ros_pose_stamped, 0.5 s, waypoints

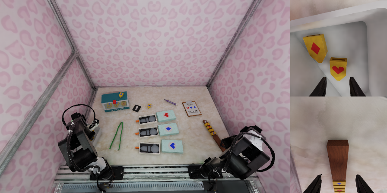R 153 -473 59, 20 5 -98, -26 97 0, 52. L 214 464 42, 5 11 -99, -43 -89 -12, 36. Camera -112 66 893, 64 0 -77, -1 -100 0
right_pose: {position: {x: 0.1528, y: -0.4730, z: 0.0590}, orientation: {x: -0.129, y: 0.986, z: 0.013, w: 0.103}}
right_gripper: {position: 0.0521}
left_pose: {position: {x: 0.2136, y: 0.4641, z: 0.0424}, orientation: {x: -0.973, y: 0.224, z: -0.010, w: 0.059}}
left_gripper: {position: 0.0363}

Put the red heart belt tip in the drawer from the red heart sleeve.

right_pose: {position: {x: 0.1529, y: -0.4732, z: 0.0593}, orientation: {x: -0.129, y: 0.986, z: 0.013, w: 0.103}}
right_gripper: {position: 0.0513}
left_pose: {position: {x: 0.2172, y: 0.4636, z: 0.0390}, orientation: {x: -0.973, y: 0.223, z: -0.014, w: 0.059}}
left_gripper: {position: 0.0360}
